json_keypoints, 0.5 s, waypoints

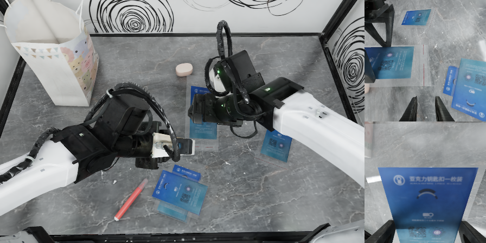R 327 -68 150, 34 41 -85, 12 -91 -39, 79. L 237 13 149, 24 -68 -69, -93 4 -36, 24. Camera 3 1 721, 47 -1 -88, 0 -100 1
{"right": {"points": [286.9, -117.2, 251.4, 321.0, -22.7, 169.3, 333.2, -112.8, 130.3]}, "left": {"points": [208.7, 95.1, 231.7, 216.8, 14.2, 140.7, 257.7, 12.2, 156.7]}}

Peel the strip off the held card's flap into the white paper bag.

{"right": {"points": [286.9, -117.2, 251.4, 321.9, -28.8, 166.7, 332.4, -106.6, 132.9]}, "left": {"points": [218.7, 74.0, 212.1, 227.0, -9.9, 123.8, 267.7, -11.7, 140.5]}}
